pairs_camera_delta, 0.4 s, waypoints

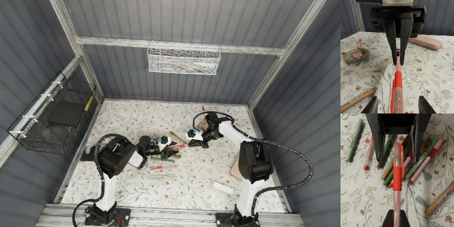R 116 178 866, -75 51 42, -17 -76 63, 8. L 29 193 862, 98 -6 20, 17 77 -62, 50. Camera 871, 2 -63 -77

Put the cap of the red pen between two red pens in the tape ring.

R: grip=-8 | L: position x=-1 y=+2 z=+1 rotation rx=-0.3 ry=-0.2 rz=+0.0 grip=-40
